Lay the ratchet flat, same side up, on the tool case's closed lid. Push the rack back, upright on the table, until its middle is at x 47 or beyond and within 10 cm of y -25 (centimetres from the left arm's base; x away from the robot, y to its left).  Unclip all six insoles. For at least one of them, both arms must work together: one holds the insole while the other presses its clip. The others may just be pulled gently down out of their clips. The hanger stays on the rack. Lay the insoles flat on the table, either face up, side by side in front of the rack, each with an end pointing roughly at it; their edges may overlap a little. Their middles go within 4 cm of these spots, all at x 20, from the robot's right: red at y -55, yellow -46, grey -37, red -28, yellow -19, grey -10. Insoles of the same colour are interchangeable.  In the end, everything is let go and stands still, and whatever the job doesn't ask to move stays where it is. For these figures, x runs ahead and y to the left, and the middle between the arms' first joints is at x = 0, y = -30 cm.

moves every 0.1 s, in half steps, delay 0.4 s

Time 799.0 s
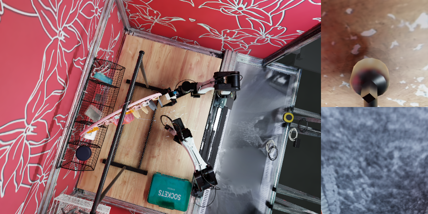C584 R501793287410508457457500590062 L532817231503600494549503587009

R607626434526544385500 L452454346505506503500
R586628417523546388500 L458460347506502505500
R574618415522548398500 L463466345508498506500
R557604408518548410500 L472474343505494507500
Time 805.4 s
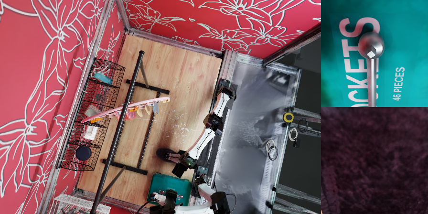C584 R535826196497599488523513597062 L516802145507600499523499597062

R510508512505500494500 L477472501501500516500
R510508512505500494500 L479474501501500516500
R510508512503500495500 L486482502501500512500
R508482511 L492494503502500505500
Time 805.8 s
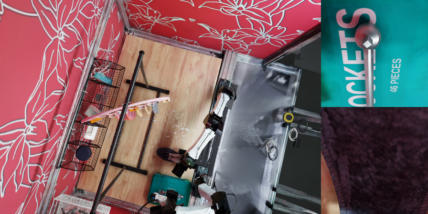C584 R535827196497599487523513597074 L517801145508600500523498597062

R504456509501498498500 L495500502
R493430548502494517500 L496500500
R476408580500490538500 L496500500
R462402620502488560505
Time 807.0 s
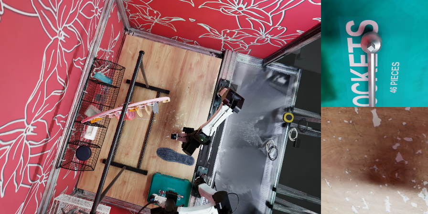C584 R536811237461592495506508599083 L514797146501600500523500597062

R415380620501480598500
R419376611502478596505
R426372599501474593500
R439382565501474580500
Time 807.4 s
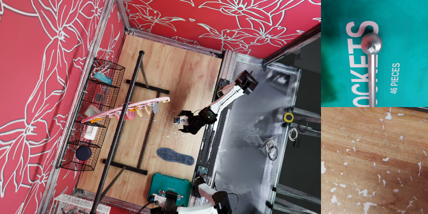C584 R528804262431572491495507600089 L514798146501600500523500597062

R451388538502474569500
R466400500501476555500
R477416483498480542500
R484430483497488532500
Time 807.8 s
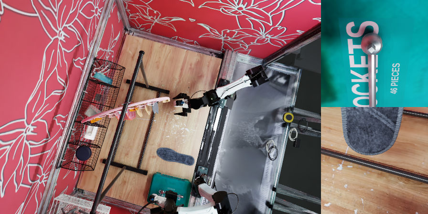C584 R520797286412546491491502600093 L514798146501600500523500597062

R488440489496492525500
R489448494498496521500
R488452496497498519500
R489458499497500519500
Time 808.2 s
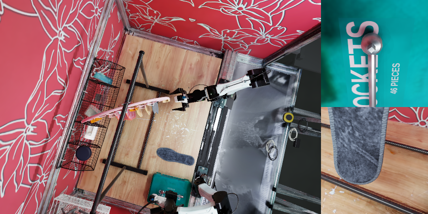C584 R517791286407534483482499598093 L514798146501600500523500597062

R491466500497500514500
R493476501497500510500
R496486500
R497494501
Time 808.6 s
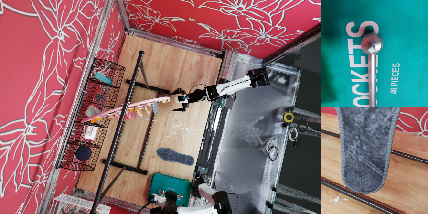C584 R516788286406529481480499598093 L514798146501600500523500597062

hold
hold
hold
hold
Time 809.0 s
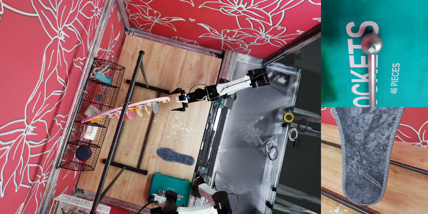C584 R516785286405524481480499598093 L514798146501600500523500597062

R481498490496506507500
R461496480494512515500
R429494467488520528500
R407484458482526538500
R400466470481524540500
R406448485482522538500
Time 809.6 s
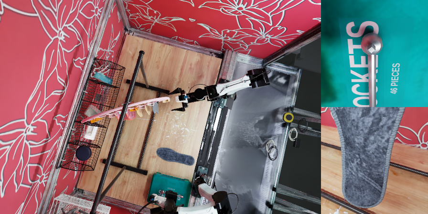C584 R513786285404523482481499598093 L514798146501600500523500597062

R428442499486516531495
R443458502489510521495
R470486502494506508492
R486506502496504500492
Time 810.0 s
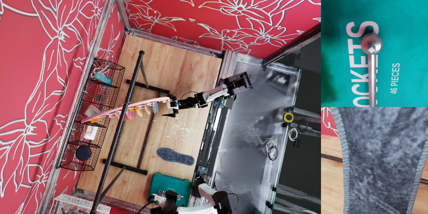C584 R498790278401513489489500599093 L514798146501600500523500597062

R495514504497504496492
R497516505497504496492
R497516505497504496492
R497516505499504497492
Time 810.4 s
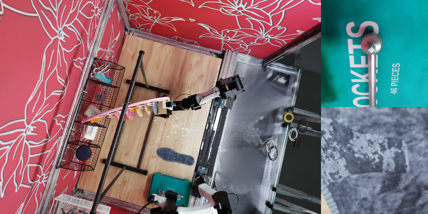C584 R492782277400502491491503600083 L514798146501600500523500597062

R497514505499504497492
R498510504499504497492
R499504502498502499492
R500502500500500500492
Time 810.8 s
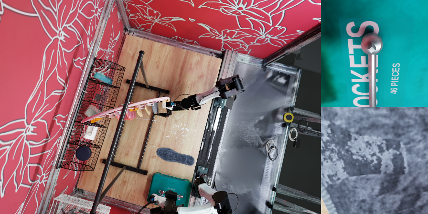C584 R491783277400502492492504600072 L514798146501600500523500597062

R501502498500500500492
R501502498500500500492
R501502498501500498495
R501502498501498498506
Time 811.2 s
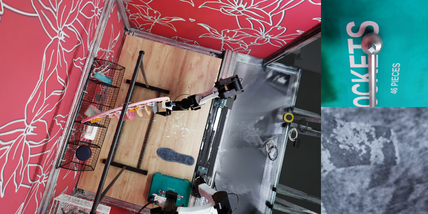C584 R491784278400503493494504600063 L514798146501600500523500597062

hold
hold
hold
hold
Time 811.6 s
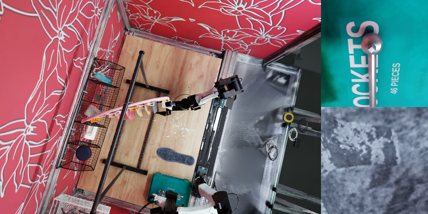C584 R491784278400503494494504600062 L514798146501600500523500597062

R501514498
R503528499
R522540500505500494500
R544548503509500487500
R583546501510502472500
R609530498510506460500
R635520492506510442500
R648540498504518423500
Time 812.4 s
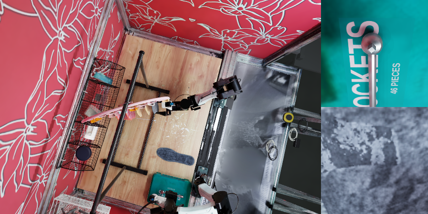C584 R493790279400508494494503600062 L514798146501600500523500597062

R648584501506524402500
R645612504509526387500
R642624500508528382500
R645620499505530383500
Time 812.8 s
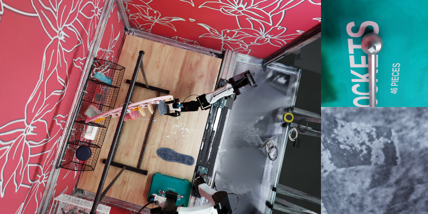C584 R511787275403525493494504600062 L514798146501600500523500597062

R640616496501532386500
R635614492498530386500
R630604484497530390500
R627590474492528394500
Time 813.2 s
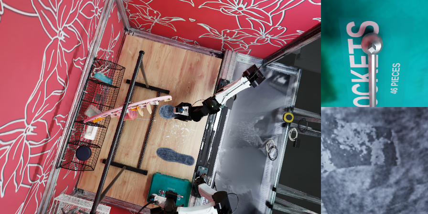C584 R527797269426567498504507600062 L514798146501600500523500597062

R613580473491522409500
R602576477491518423500
R576564488496512448500
R550552495499508468500
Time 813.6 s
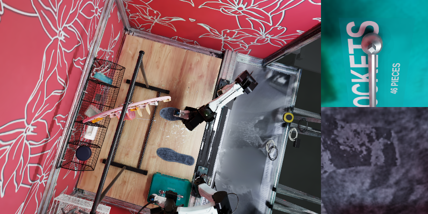C584 R541813265469595503521503598062 L514798146501600500523500597062

R530534502499504484500
R525526509501502489500
R523522512505500491500
R521516511506500492500
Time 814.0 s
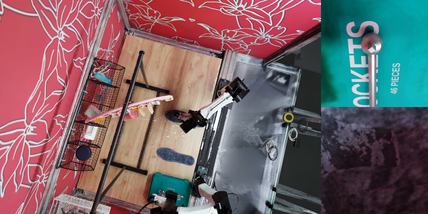C584 R551823261498600500529501596062 L514798146501600500523500597062

R520514513506500492514
R521514516507500490513
R521514516507498490508
R523514517507498490500
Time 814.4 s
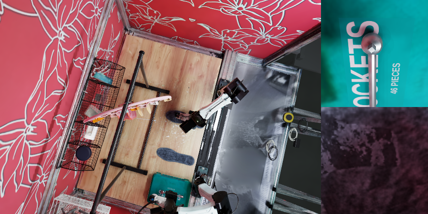C584 R552825260499600498529503596062 L514798146501600500523500597062

R519512515506498492500
R516508513505500494500
R507474508504498497500
R501442507504498502500
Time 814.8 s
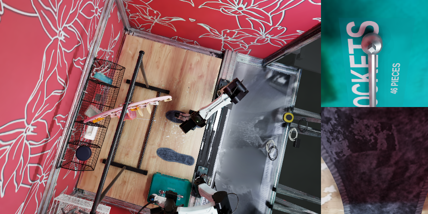C584 R552826260499600498530502595074 L514798146501600500523500597062

R468414515501490532500
R432390523499484563500
R409388536502478587507
R397400546505476598507
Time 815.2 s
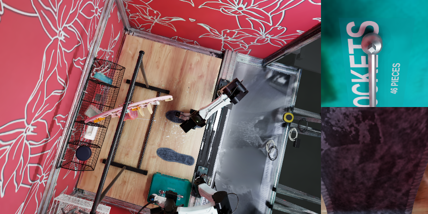C584 R555826262504600502530497595074 L514798146501600500523500597062

R389412548508476601507
R378408544508476606500
R367394539505476611505
R362380531504474617500
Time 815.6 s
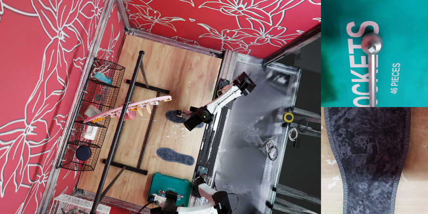C584 R547812266473596499520507598081 L514798146501600500523500597062

R364370528503474619505
R365356524501472623500
R370344520499472623505
R378332513498468625500
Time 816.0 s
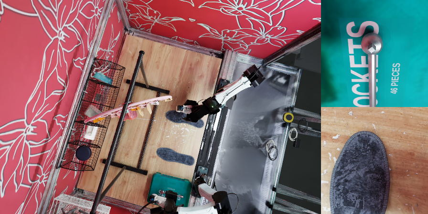C584 R534806275436577495503509600086 L514798146501600500523500597062

R399340504496470611500
R423348500497474600500
R455362492497480580500
R479376484497484562500
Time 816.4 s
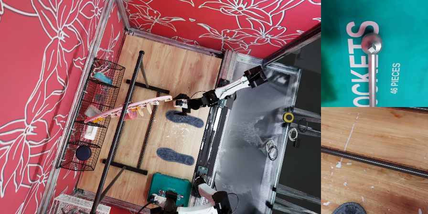C584 R518799282411544489490505599092 L514798146501600500523500597062

R493398487496490546500
R498426495497494532500
R498444499497498523500
R499452502497498519500
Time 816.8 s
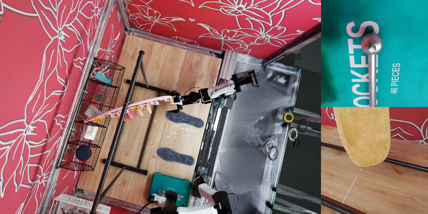C584 R508790282403517480480501598092 L514798146501600500523500597062

R498458504498500517500
R499464502497500514500
R500472500497500510500
R502482501499500506500
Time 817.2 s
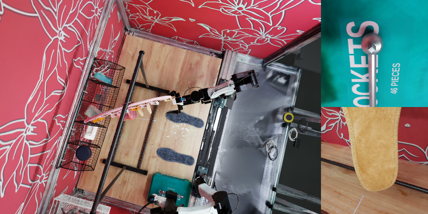C584 R508785281403509478478500597092 L514798146501600500523500597062

R500490500
hold
hold
hold
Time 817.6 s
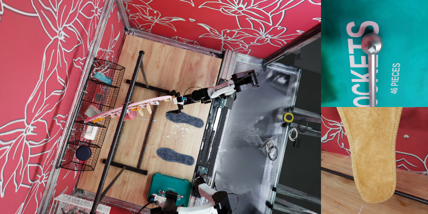C584 R507781282403504478478500597092 L514798146501600500523500597062

R478496495501498498500
R458488489503496499500
R424480481504494500500
R401482473508492497500
R399496472508492493495
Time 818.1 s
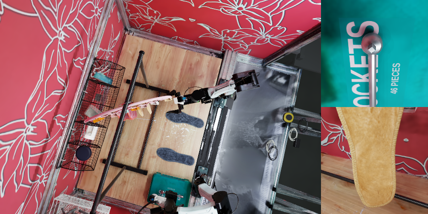C584 R507780282403502478478500597092 L514798146501600500523500597062

R408506472506494492495
R427520475505496491492
R440530480506498489495
R462530487503498490492
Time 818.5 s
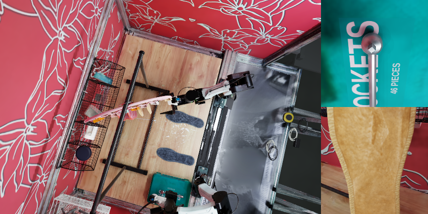C584 R493773279403499475475497597091 L514798146501600500523500597062

R481526490503498490492
R490522493502498492492
R492520494502498492492
R492520494501498494492
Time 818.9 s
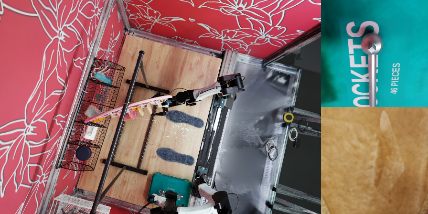C584 R483773276403500474474496596082 L514798146501600500523500597062

R493518496501500494492
R493518496501500494492
R496514498502500496492
R496508498501500498492
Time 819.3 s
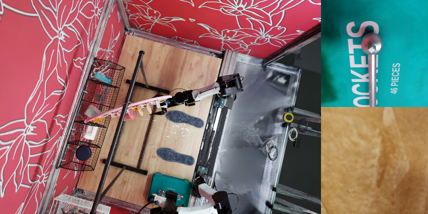C584 R483774276404501473473496596069 L514798146501600500523500597062

R499502497500500500492
R501500498500500500495
R500498500500500500495
R500496500499500502506
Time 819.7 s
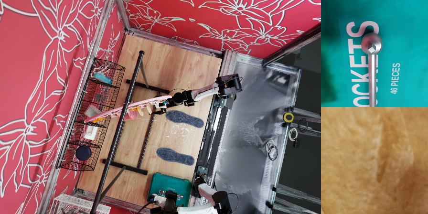C584 R482776275404503473473496596061 L514798146501600500523500597062

R500496500
R500494500
R500494500
R500494500
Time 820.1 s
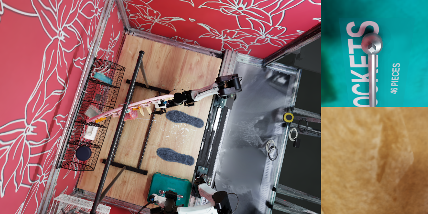C584 R482777275404504473473496596061 L514798146501600500523500597062

R500494500
R500496500
R500496500
R500496500
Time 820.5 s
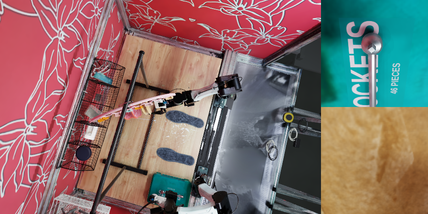C584 R482777275404504473473496596061 L514798146501600500523500597062

R500496500
hold
R502512501
R502526501
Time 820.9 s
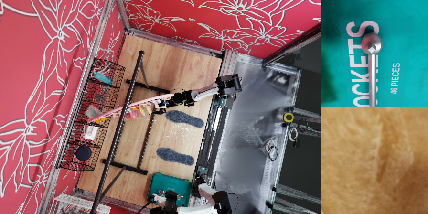C584 R482777275404504473473496596061 L514798146501600500523500597062

R520544506499500493500
R537558511500500487500
R570566509500504470500
R591558507500508462500
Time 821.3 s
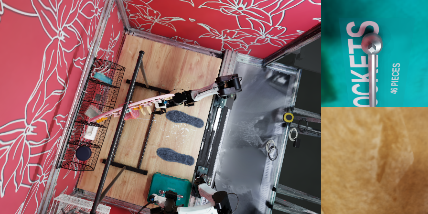C584 R482776275404502473473496596061 L514798146501600500523500597062

R618546499504516445500
R636554485508524429500
R640586469512530412500
R641622468515536397500
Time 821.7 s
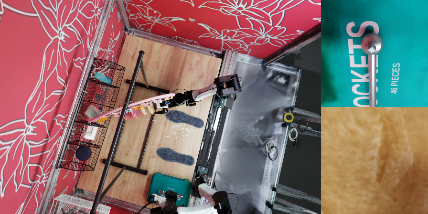C584 R489786277404513474474498596061 L514798146501600500523500597062

R628638454517538389500
R626634444517540389500
R616628430515540393500
R614626424515542397500
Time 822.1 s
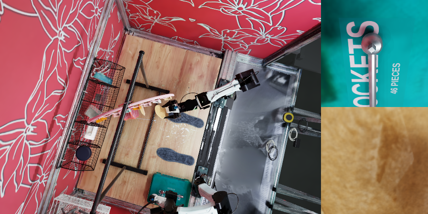C584 R508786266411539479479504598061 L514798146501600500523500597062

R611616421513540401500
R612602416512540404500
R612592412509536405500
R613586410509534405500
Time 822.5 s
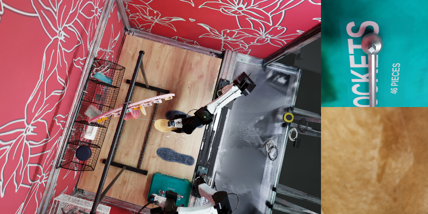C584 R520800246438577488492509599061 L514798146501600500523500597062

R606582436510528417500
R596580462512524430500
R581568504514516451500
R560556520515512467500
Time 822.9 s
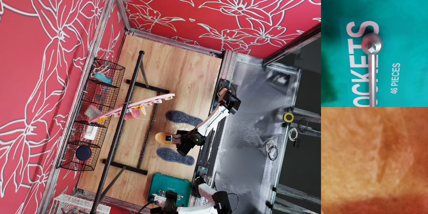C584 R530813223472596492509511599061 L514798146501600500523500597062

R544540528514506478500
R536534530516504483500
R535534532516502486500
R533532533515502488500
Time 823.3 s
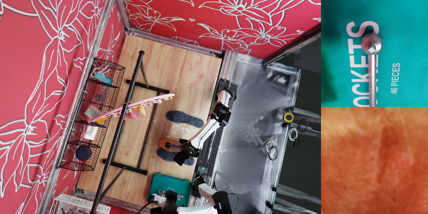C584 R537823215495600492520509598061 L514798146501600500523500597062

R533530533515500488514
R531524532515500488513
R529520531515500488508
R529520531517500489500
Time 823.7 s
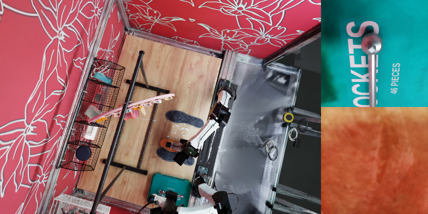C584 R538824215497600492521509597061 L514798146501600500523500597062

R529520531517500489500
R525520529515500490500
R520488526512500495500
R510452523509500500500
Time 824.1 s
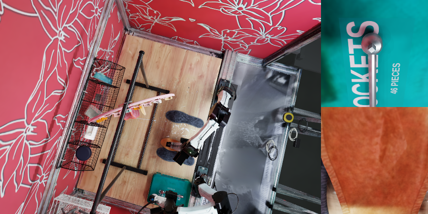C584 R538825215497600492521509597073 L514798146501600500523500597062

R476418551505494530500
R441390578501488559500
R411372605496482586507
R387364608492478602507
